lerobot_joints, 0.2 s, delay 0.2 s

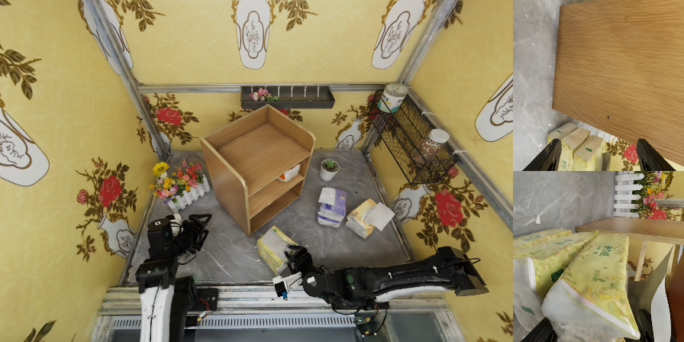R joints 92 53 23 -7 47 -61, 116 -45 146, 72 57 -40, 32 25 91, 69. L joints 8 25 34 -44 37 -67, 199 234 205, 73 -49 -47, 40 -25 88, 68. Camera -128 58 902, 63 0 -77, -1 -100 -1
{"right_j1.pos": 92.3, "right_j2.pos": 53.1, "right_j3.pos": 22.9, "right_j4.pos": -7.0, "right_j5.pos": 47.3, "right_j6.pos": -60.8, "right_grip.pos": 78, "left_j1.pos": 8.3, "left_j2.pos": 25.3, "left_j3.pos": 33.8, "left_j4.pos": -44.4, "left_j5.pos": 36.8, "left_j6.pos": -66.8, "left_grip.pos": 76}

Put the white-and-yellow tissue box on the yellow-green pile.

{"right_j1.pos": 98.6, "right_j2.pos": 46.8, "right_j3.pos": 36.7, "right_j4.pos": -37.7, "right_j5.pos": 48.4, "right_j6.pos": -51.1, "right_grip.pos": 63, "left_j1.pos": 8.3, "left_j2.pos": 25.3, "left_j3.pos": 33.8, "left_j4.pos": -44.4, "left_j5.pos": 36.8, "left_j6.pos": -66.8, "left_grip.pos": 77}
